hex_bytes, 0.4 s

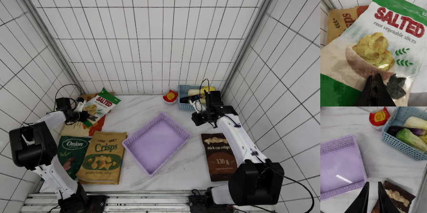R 191 606 430, -24 84 49, 90 1 43, 21. L -499 720 531, 7 80 60, 100 -2 -9, 6. Camera 801, 0 76 65, 100 0 0

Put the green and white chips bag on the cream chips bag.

800800800800800800C5C70C6D27A18AD7FD728F57
